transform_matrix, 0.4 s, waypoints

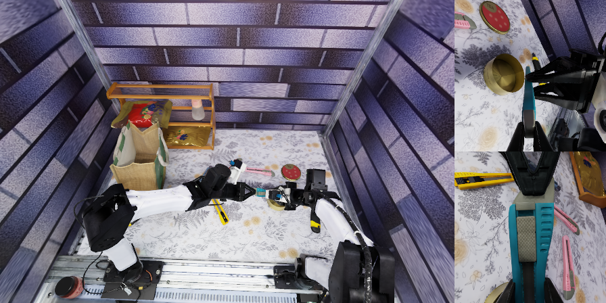R 266 -204 125, 39 71 -58, 86 -6 51, 27. L 253 -121 162, 24 -86 -45, -46 -51 73, 10. Camera -115 -42 849, 63 3 -77, 3 -100 0
right matrix: -0.328 0.860 0.391 0.266 0.700 -0.057 0.712 -0.204 0.634 0.507 -0.584 0.125; gripper: 0.027
left matrix: 0.855 -0.458 0.243 0.253 -0.032 -0.514 -0.857 -0.121 0.517 0.725 -0.455 0.162; gripper: 0.010

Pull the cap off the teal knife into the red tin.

right matrix: -0.322 0.863 0.390 0.270 0.704 -0.057 0.708 -0.218 0.633 0.503 -0.589 0.117; gripper: 0.000
left matrix: 0.855 -0.458 0.243 0.248 -0.032 -0.514 -0.857 -0.102 0.517 0.725 -0.455 0.171; gripper: 0.000
